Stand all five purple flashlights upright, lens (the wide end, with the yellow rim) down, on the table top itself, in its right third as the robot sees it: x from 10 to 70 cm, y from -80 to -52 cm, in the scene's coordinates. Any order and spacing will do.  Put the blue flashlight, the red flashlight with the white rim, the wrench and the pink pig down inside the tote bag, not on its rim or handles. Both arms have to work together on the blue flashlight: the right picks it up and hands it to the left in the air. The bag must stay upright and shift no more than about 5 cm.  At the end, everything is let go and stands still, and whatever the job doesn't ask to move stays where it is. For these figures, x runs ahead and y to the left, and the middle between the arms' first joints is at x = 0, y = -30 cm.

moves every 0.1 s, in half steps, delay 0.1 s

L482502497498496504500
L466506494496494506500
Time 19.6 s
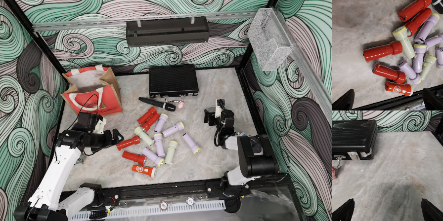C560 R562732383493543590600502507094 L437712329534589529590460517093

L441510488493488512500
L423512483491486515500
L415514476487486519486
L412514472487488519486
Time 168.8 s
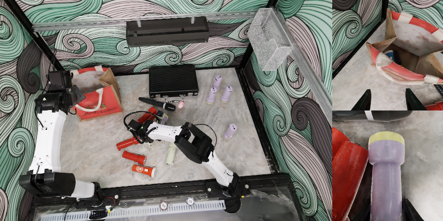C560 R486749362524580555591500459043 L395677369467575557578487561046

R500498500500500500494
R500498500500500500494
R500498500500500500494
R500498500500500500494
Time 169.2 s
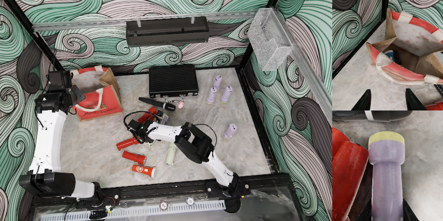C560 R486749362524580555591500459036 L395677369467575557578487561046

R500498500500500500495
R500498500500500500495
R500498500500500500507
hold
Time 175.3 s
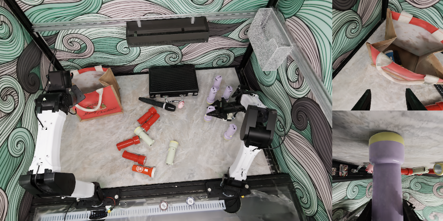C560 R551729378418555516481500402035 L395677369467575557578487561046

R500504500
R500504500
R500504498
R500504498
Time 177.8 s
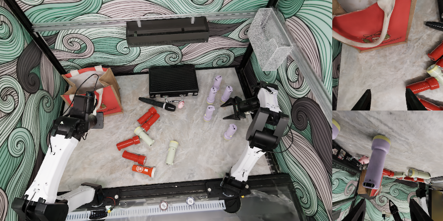C560 R567717369425566507509521403060 L420692349487582556599515502046

R493460463538454475500 L556536452487550517500
R491464461536454474500 L552540445485550517500
R489468461536454474500 L550540445485550517500
R489472459534454474500 L548540445487552515500
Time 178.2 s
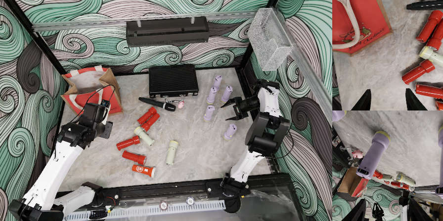C560 R567713365433574505531535412060 L429697342494584554595522476046

R491474459532454476500 L548542445487552515500
R491474461534454476500 L548542443487550515500
R493474461534456476500 L550542445487550515500
R493474461534454474500 L548542445485550515500
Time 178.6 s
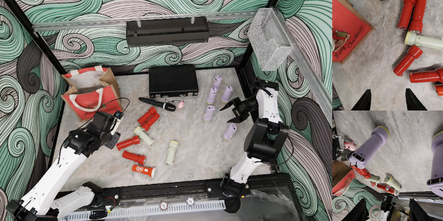C560 R566711360441580504552542426060 L438703335501587550583527451046

R492472465534454474500 L544544445485550515500
R494474468534454474500 L544542445487550515500
R494476470534454474500 L544544443487550515500
R496478470534454474500 L544542443487550515500
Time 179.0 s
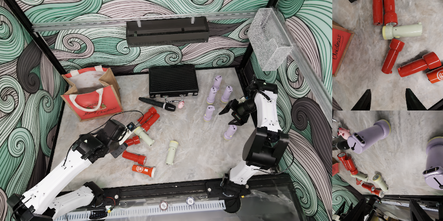C560 R565708355449586504570544444060 L446709327506590544565529430046

R496476474536454474500 L542542445487550513500
R496476474536454474500 L542544445487550513500
R498476476536454474500 L542546447487550515500
R498476476536454474500 L546548447487550513500
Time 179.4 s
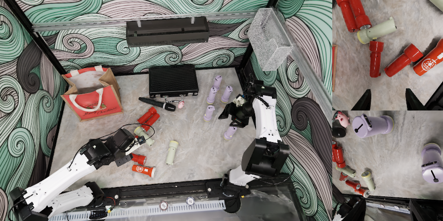C560 R564706350458591507584541466060 L453715319510592537542529414046

R498476478536454474500 L548546449487550513500
R498476478536452474500 L546546449487550513500
R497476480536452474500 L548546447489550511500
R497476480536452474500 L546546447489550511500
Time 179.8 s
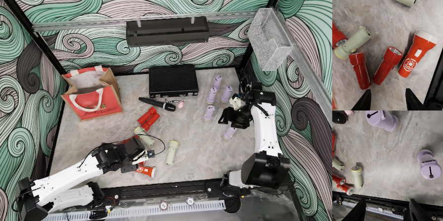C560 R564703345467594512593534490060 L461721311512595529516527405046

R499482490527466482500 L531534462491536507500
R499482490525468482500 L526530466491532507500
R499482492525468484500 L524528466491532507500
R497484490523468484500 L522530465491530507500
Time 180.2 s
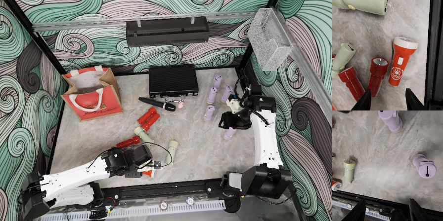C560 R563701342473595516596526509060 L467726306513596524496525403046

R497478488527468484500 L520530467489528507500
R497478488527468482500 L514526471491522507500
R497480490527468484500 L512522473492520505500
R497480492525470484500 L508518478494514506500
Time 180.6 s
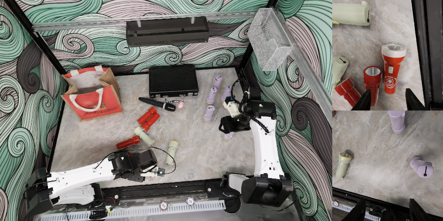C560 R563699339477595521595518525060 L470729302513597520483522404046

R496482494525470484500 L501514486494508504500
R496482494525470484500 L497512490494506504500
R496482494525472486500 L495510490494504504500
R496480494525474486500 L495510490494504504500
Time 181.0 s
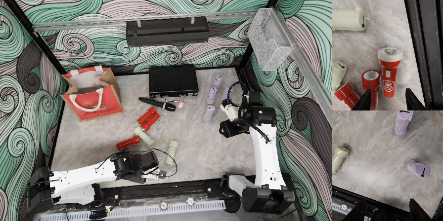C560 R562698337480594526592509538060 L471730301513597519480522405046

R498484500519480489500 L495510490494502504500
R498486504515486493500 L493510491496502504500
R499490508510490495500 L494508494
R497490508510492497500 L496504496
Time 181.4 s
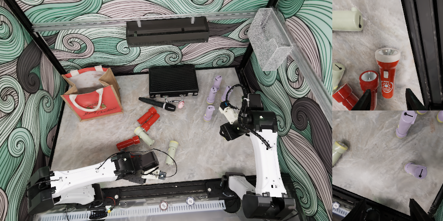C560 R562697335482594530589503545060 L471730300513598518478520404046

R497490508510494497500
R497490508510496499500
R497490508508496499500
R498492504506498498500
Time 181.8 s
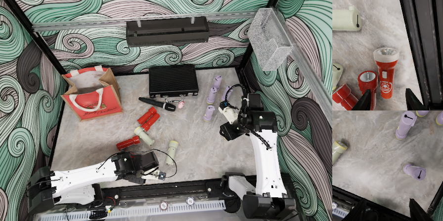C560 R562696336482593531588501547060 L471731300512598517478519404046

R498494502
R500496502
hold
hold
